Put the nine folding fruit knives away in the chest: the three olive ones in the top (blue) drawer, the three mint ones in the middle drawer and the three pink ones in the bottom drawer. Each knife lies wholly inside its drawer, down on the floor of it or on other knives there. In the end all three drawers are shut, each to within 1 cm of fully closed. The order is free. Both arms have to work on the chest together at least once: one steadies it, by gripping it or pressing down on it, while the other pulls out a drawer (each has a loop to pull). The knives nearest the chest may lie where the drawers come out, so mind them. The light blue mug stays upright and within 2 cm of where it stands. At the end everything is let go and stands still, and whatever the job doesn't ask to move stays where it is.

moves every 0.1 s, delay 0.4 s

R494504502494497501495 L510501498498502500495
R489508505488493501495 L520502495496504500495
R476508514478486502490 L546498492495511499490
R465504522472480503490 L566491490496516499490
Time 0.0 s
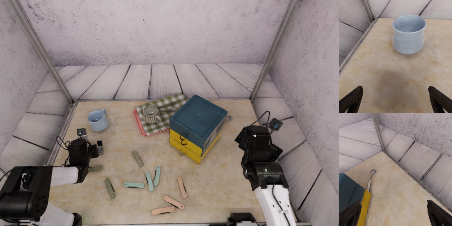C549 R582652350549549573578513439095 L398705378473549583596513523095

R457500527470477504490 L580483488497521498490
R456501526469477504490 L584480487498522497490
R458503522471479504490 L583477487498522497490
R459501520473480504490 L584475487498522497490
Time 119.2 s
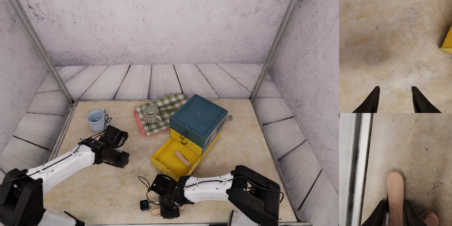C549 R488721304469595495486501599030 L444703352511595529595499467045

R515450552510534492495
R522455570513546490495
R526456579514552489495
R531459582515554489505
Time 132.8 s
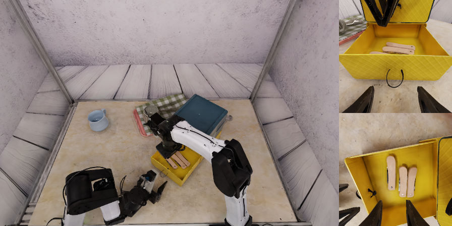C549 R496691360500598518577488562044 L487714336556531577580504440061

R514459496505501512500 L524507532498502503500
R506477496502499507500 L525505533498502503500
R501487496502498505500 L525505533498501503500
R497490496502497504500 L525505533498501503500
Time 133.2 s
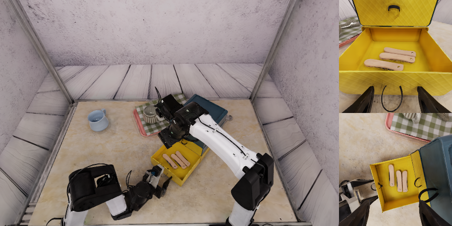C549 R500664361481593533581496558071 L493714342557530577580504440061

R496490497502497504500 L524505534498501502500
R496490497502497504500 L524505534
R496490497502497504500 L523504534
R496490497502497504500 L520504531
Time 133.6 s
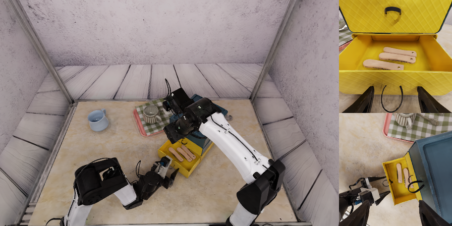C549 R503658361478591535583499555071 L501714353557531576580504440061

R496490497502497504500 L518503528499500502500
R497490498503497503500 L514502524
R498491498503498503500 L512501521500500501500
R498493499503499502500 L507500516
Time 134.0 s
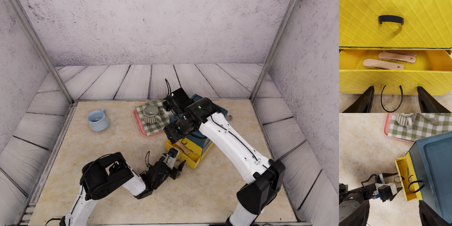C549 R503658361478591534583499556071 L510715363557531576579504439061

R498496501 L505500514500500500500
R498500502 L502499510
R499503502 L501499509
R499503502 L500499508
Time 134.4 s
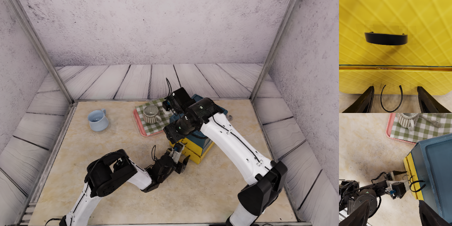C549 R503656360475590535582501557071 L515715369556531576580504440061

R500503501 L500498508
R500504501 L501498507
R500504500 L501498507
R501504500 L501498507
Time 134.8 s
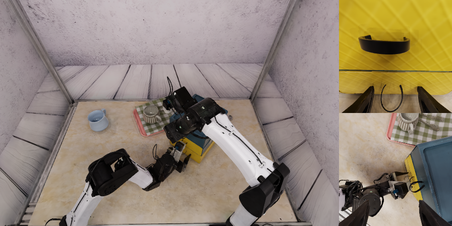C549 R503655360474589537582501557071 L515715370556532576580504440061

R501504500 L500498506
R501504500 L500498506
R500504500 L499497506
R500504500 L499497505
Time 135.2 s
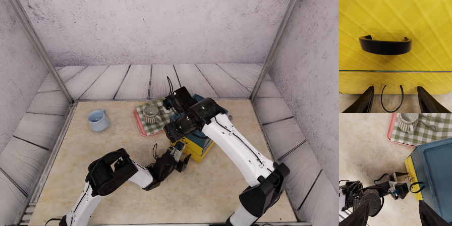C549 R502654360473589537582501557071 L516715370557532576579504439061

R500504500 L499497505
R500503500 L499497505
R500502500 L499497505
L499497505
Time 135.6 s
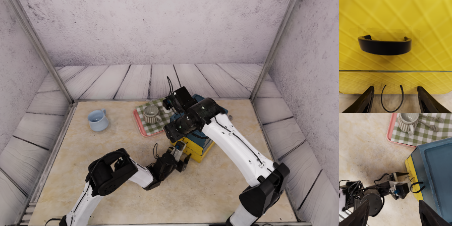C549 R502654360473589537582501557071 L516715371557532576579504439061

L499497505
L499497505
L499497505
L499497505
L499497505
L499497505
L499497505
L499497505
L499497505
L499497505
L499497505
L499497505
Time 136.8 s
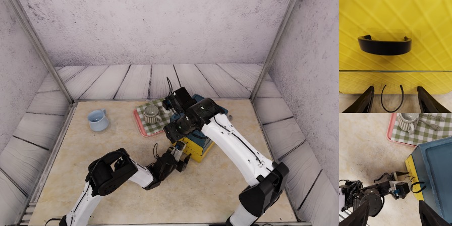C549 R502655360474589536582501557071 L516715371557533576579504439061

L499497505
L499497505
L499497505
L499497504
L499497505
L499497505
L499497505
L499497505
L499497505
L499497505
L499497505
L499497505
L499497505
L499497505
L499497505
L499497505
L499497505
L499497505
L499497505
L499497505
L499497505
L499497505
L499497505
L499497505
L499497504
L499497505
L499497505
L499497505
L499497505
L499497505
L499497505
L499497505
L499497505
L499497505
L499497505
L499497505
L499497505
L499497504
L499498504
R500500501 L499497505
L499497505
L499497505
L499497505
L499497505
L499497505
L499497505
L499497505
L499497504
L499497505
L499497505
L499497505
L499497505
L499497505
R499499500500500501500 L499497505
L499497505
L499497504
L499497505
L499497505
L499497505
L499497505
L499498504
L499497505
L499497505
L499497505
L499497505
L499497505
L499497505
L499497505
L499497504
R500498500 L499497505
L499497505
L499497504
L499497505
L499497505
L499497505
L499497505
L499497505
L499497505
L499497505
L499497505
L499497504
L499497504
L499497505
R501501500 L499497505
L499497505
L499497505
L499497505
L499497505
L499497505
L499497504
L499497504
L499497505
L499497505
L499497505
L499497505
L499497504
L499497504
L499497505
R500501499 L499497505
L499497505
L499497504
L499497504
L499497505
L499497505
L499497505
L499497505
L499497505
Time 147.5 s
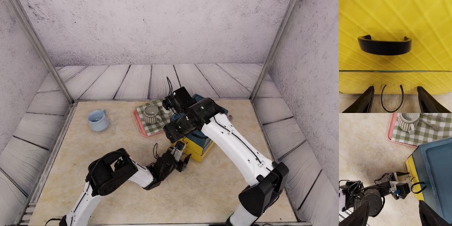C549 R502655360473589536582501558071 L516715371557533576579504439061

L499497505
L499497504
L499497504
L499497505
L499497505
L499497505
L499497504
L499497505
L499497505
L499497505
L499497505
L499497505
L499497504
L499497505
L499497505
L499497505
L499497505
L499497505
L499497504
L499497505
L499497505
L499497505
L499497505
L499497504
L499497504
L499497505
L499497505
L499497505
L499497505
L499497504
L499497504
L499497504
L499497505
L499497505
L499497504
L499497505
L499497504
L499497504
L499497505
L499497505
L499497505
L499497504
L499497504
L499497504
L499497505
L499498504
L499497505
L499497505
L499497504
L499497505
L499497505
R500500500500500499500 L499497505
L499497504
L499497504
L499497505
L499497505
L499497504
L499497504
L499497505
L499497505
L499497505
L499497505
L499497504
L499497504
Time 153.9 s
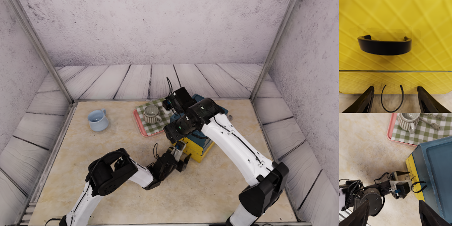C549 R502655360474590536582501558071 L516715371557533576579504439061

L499497505
L499497505
R500502501 L499497504
R500502501 L499497505
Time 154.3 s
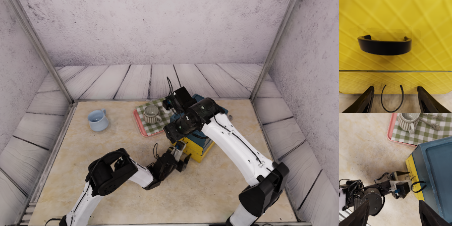C549 R502655360474590536582501558071 L516715371557533576579504439061

R500502501 L499497504
R500502501 L499497504
L499497505
L499497504
L499497504
L499497504
L499497505
L499497505
L499497504
L499497504
L499497505
L499497505
L499497504
L499497505
R499501500 L499497505
L499497504
L499497504
L499497505
L499497505
L499497505
L499497504
L499497504
L499497505
L499497504
L499497504
L499497505
L499497505
L499497504
L499497505
R500499500 L499497504
L499497504
L499497505
L499497505
L499497504
L499497505
L499497505
L499497505
L499497504
L499497504
L499497504
L499497504
L499497504
L499497504
L499497505
L499497505
L499497504
L499497504
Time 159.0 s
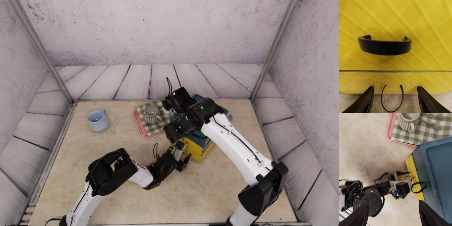C549 R502656360474590536582501557071 L516715371557533576579504439061

L499497504
L499497505
L499497505
L499497504
L499497504
L499497504
L499497505
L499497504
L499497504
L499497505
L499497504
L499497504
R500500500500500501500 L499497505
L499497504
L499497505
L499497505
L499497504
L499497504
L499497505
L499497505
L499497505
L499497504
L499497504
L499497504
L499497505
L499497505
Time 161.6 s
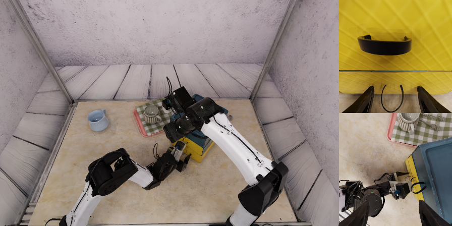C549 R502655360474590536582501557071 L516715371557533576579504439061

L499497504
L499497504
R500498499 L499497504
L499497505
L499497505
L499497505
L499497504
L499497504
L499497505
L499497505
L499497504
L499497504
L499497504
L499497505
L499497505
L499497504
L499497504
L499497504
L499497504
L499497505
L499497504
L499497504
L499497504
L499497505
L499497504
L499497505
L499497504
L499497504
L499497504
L499497504
L499497504
L499497505
L499497504
L499497505
L499497505
L499497504
L499497504
L499497505
L499497504
L499497504
L499497504
L499497504
L499497505
L499497504
L499497504
L499497505
L499497504
L499497504
L499497504
L499497504
L499497505
L499497505
L499497504
L499497504
L499497504
L499497505
L499497504
L499497504
L499497504
L499497504
L499497504
L499497504
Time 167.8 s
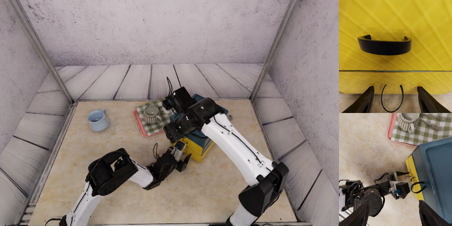C549 R502655360474590536582501557071 L516715371557533576579504439061

R500501500 L499497504
L499497505
L499497504
L499497505
L499497504
L499497504
L499497504
L499497505
L499497504
L499497504
L499497505
L499497505
L499497504
L499497504
L499497504
L499497504
L499497504
L499497504
L499497504
L499497504
L499497504
L499497504
L499497504
L499497505
L499497505
L499497504
L499497505
L499497504
L499497504
R501500500 L499497504
L499497504
L499497504
L499497505
L499497505
L499497504
L499497504
L499497504
L499497505
L499497504
L499497504
L499497504
L499497504
L499497504
L499497504
R500500501 L499497504
L499497504
L499497505
L499497504
L499497504
L499497504
L499497504
L499497504
L499497504
L499497504
L499497504
L499497504
L499497504
L499497505
L499497504
R499500500 L499497504
L499497504
L499497504
L499497504
L499497504
L499497504
L499497504
L499497504
L499497505
L499497504
L499497504
L499497504
L499497504
L499497504
L499497504
R500500500499500499500 L499497505
L499497504
L499497504
R502502498 L499497504
R502502498 L499497504
R501502499 L499497504
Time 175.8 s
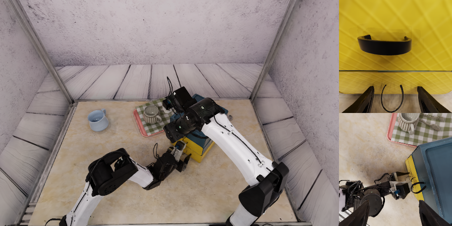C549 R502655361473589536582501557071 L516715371557533576579504439061

L499497504
L499497504
L499497504
L499497504
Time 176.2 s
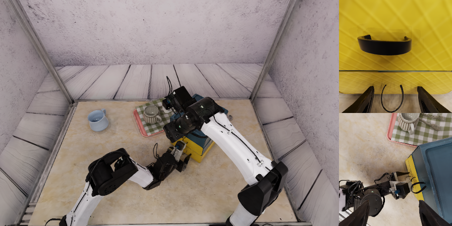C549 R502655360474590536582501557071 L516715371557533576579504439061

L499497504
L499497504
L499497504
L499497504
L499497504
L499497504
L499497504
L499497504
L499497504
L499497504
L499497504
L499497504
L499497504
L499497504
L499497504
L499497504
L499497504
L499497504
L499497504
L499497504
L499497504
L499497504
L499497504
L499497504
L499497504
L499497504
L499497505
L499497504
L499497504
L499497504
L499497504
L499497504
L499497504
L499497504
L499497504
R500499500 L499497504
R500499500501500500500 L499497504
L499497505
L499497504
L499497504
R500498500 L499497504
R500498500 L499497504
R500498499 L499497504
R500498499 L499497504
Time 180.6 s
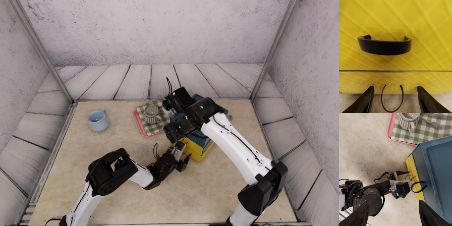C549 R502656360474590535582501557071 L516715371557533576579504439061

R500498499 L499497504
R500498499 L499497504
R500497499 L499497504
R500497499 L499497504
R500498499 L499497505
R500498499 L499497504
R501497499 L499497504
R501497499 L499497504
R500498499 L499497504
L499497504
L499497504
L499497504
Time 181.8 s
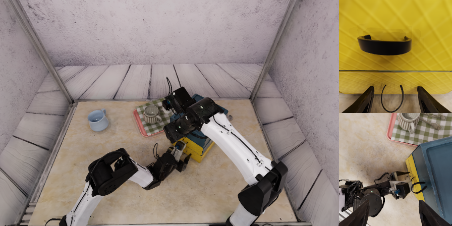C549 R502656360474590535582501557071 L516715371557533576579504439061

L499497504
L499497504
L499497504
L499497504
L499497504
L499497504
L499497504
L499497504
L499497504
L499497504
L499497504
L499497504
L499497504
L499497504
L499497504
L499497504
L499497504
L499497504
L499497504
L499497504
L499497504
L499497504
L499497504
L499497504
L499497504
R500500501 L499497504
L499497504
L499497504
L499497504
R501502500 L499497504
L499497504
L499497504
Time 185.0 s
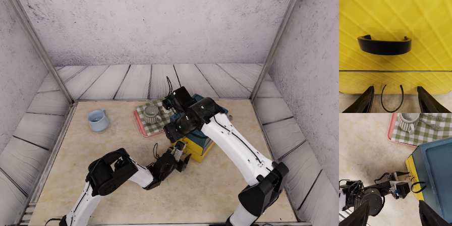C549 R502655360474590536582501558071 L516715371557533576579504439061

L499497504
L499497504
L499497504
L499497504
L499497504
L499497504
L499497504
R500502500 L499497504
R500502500 L499497504
L499497504
L499497504
L499497504
L499497505
L499497504
L499497504
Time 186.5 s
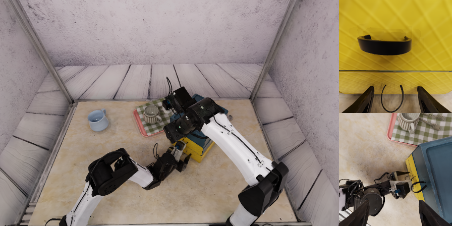C549 R502655360474590536582501558071 L516715371557533576579504439061

L499497504
L499497504
L499497504
L499497504
L499497504
L499497504
L499497504
L499497504
R499500500500500501500 L499497504
L499497504
L499497504
L499497504
L499497504
L499497504
L499497504
L499497504
L499497504
L499497504
L499497504
L499497504
L499497504
L499497504
L499497504
L499497504
L499497504
L499497504
L499497504
L499497504
L499497504
L499497504
L499497504
L499497504
L499497504
L499497504
L499497504
L499497504
L499497504
L499497504
L499497504
L499497504
L499497504
L499497505
L499497504
L499497504
L499497504
L499497504
L499497504
L499497504
L499497504
L499497504
L499497504
L499497504
L499497504
L499497504
L499497504
L499497504
L499497504
L499497504
L499497504
L499497504
L499497504
L499497504
L499497504
L499497504
L499497504
L499497504
L499497504
L499497504
L499497504
L499497504
L499497504
L499497504
L499497504
L499497504
L499497504
L499497504
L499497504
L499497504
L499497504
L499497504
L499497504
L499497504
L499497504
L499497504
L499497504
L499497504
L499497504
L499497504
L499497504
L499497504
L499497504
L499497504
L499497504
L499497504
L499497504
L499497504
L499497504
L499497504
L499497504
L499497504
L499497504
L499497504
L499497504
L499497504
L499497504
L499497504
L499497504
L499497504
L499497504
L499497504
L499497504
L499497504
L499497504
R501500500500500499500 L499497504
L499497504
L499497504
L499497504
L499497504
L499497504
L499497504
L499497504
L499497504
L499497504
L499497504
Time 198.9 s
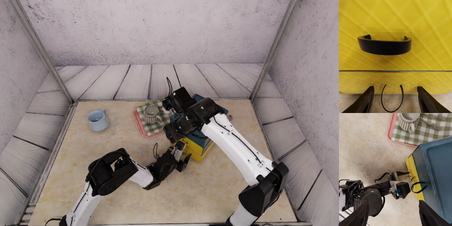C549 R502655360474590536582501558071 L516715371557533576579504439061

L499497504
L499497504
L499497504
L499497504
L499497504
L499497504
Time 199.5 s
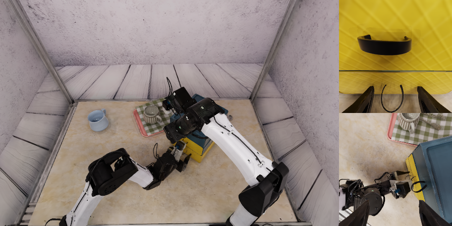C549 R502655360474590535582501558071 L516715371557533576579504439061

R499501501 L499497504
L499497504
L499497504
L499497504
L499497504
L499497504
L499497504
L499497504
L499497504
L499497504
L499497504
L499497504
L499497504
L499497504
L499497504
L499497504
L499497504
L499497504
L499497504
L499497504
L499497504
L499497504
L499497504
L499497504
L499497504
L499497504
L499497504
L499497504
L499497504
L499497504
L499497504
L499497504
L499497504
L499497504
L499497504
L499497504
L499497504
L499497504
L499497504
L499497504
L499497504
L499497504
L499497504
L499497504
L499497504
L499497504
R500499500501500501500 L499497504
L499497504
L499497504
L499497504
R501501498 L499497504
R501501498 L499497504
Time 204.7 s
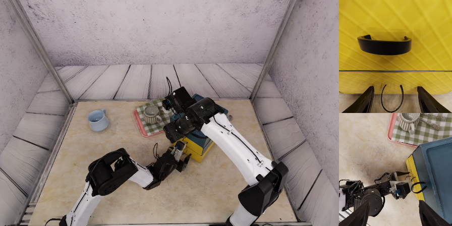C549 R502655360474590536582501558071 L516715371557533576579504439061

R501501498 L499497504
R501500498 L499497504
R501499498 L499497504
R501497499 L499497504
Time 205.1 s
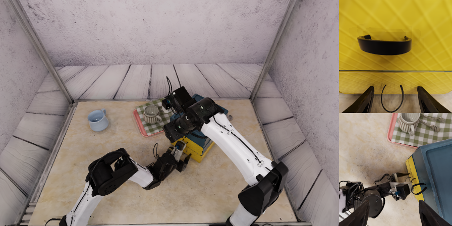C549 R502655361473589536582501558071 L516715371557533576579504439061

R501497499 L499497504
R500497499 L499497504
R500499500 L499497504
L499497504
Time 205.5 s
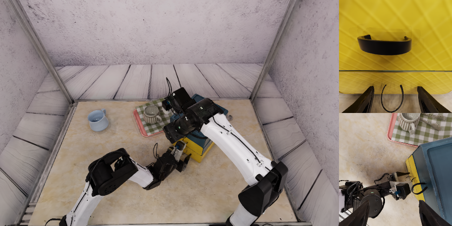C549 R502656360474590536582501558071 L516715371557533576579504439061

L499497504
L499497504
L499497504
L499497504
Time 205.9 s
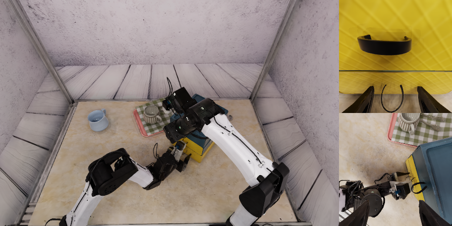C549 R502655360473589536582501558071 L516715371557533576579504439061

L499497504
L499497504
L499497504
L499497504
L499497504
L499497504
L499497504
L499497504
L499497504
L499497504
L499497504
L499497504
L499497504
R500500500499500499500 L499497504
L499497504
L499497504
L499497504
L499497504
R500503499 L499497504
R500503499 L499497504
L499497504
L499497504
L499497504
